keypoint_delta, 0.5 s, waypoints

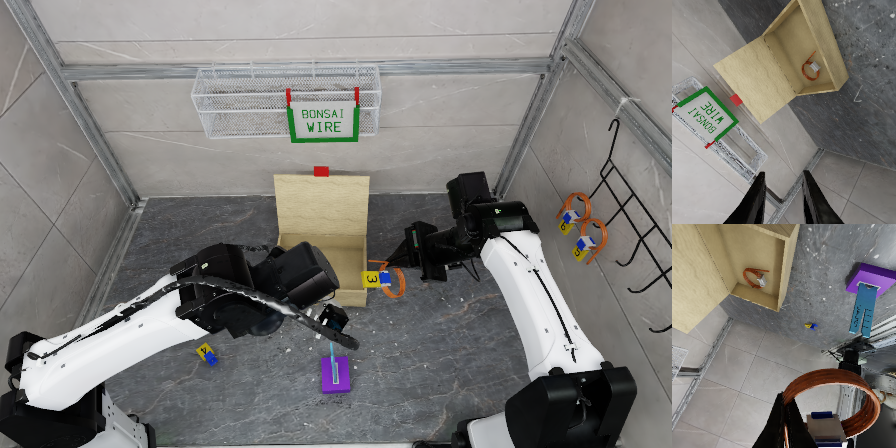R 99 598 416, -71 68 19, 9 35 -93, 5. L -89 539 360, 2 66 75, -54 64 -55, 29. Camera 885, -1 76 65, 100 1 0

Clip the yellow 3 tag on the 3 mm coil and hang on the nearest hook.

R532492456560517560565524576 L473513507534533448497532478
